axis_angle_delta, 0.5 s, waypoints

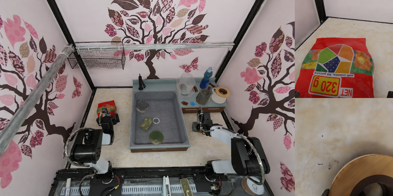R 302 -304 29, 49 -5 -87, -12 -99 0, 31. L 384 354 86, 90 29 -32, 29 -96 -4, 95. Camera -126 62 885, 64 -1 -77, -2 -100 -1

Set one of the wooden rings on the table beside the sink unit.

right position: -0.5 0.0 -0.7; rotation: -0.02 0.66 0.75 0.7; gripper: 0.0
left position: 0.0 0.0 0.0
